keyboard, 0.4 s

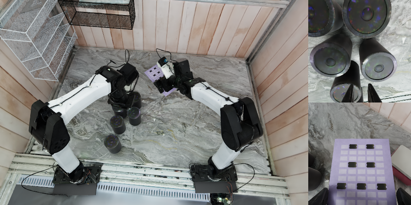R 50 726 548, -48 63 61, 77 -2 64, 91. L -123 732 389, 6 100 6, 97 -5 -24, 19. Camera 871, 1 87 49, 100 -1 0

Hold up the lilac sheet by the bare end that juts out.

R> d32 f16 w82 k1 e13 x12 L> x1
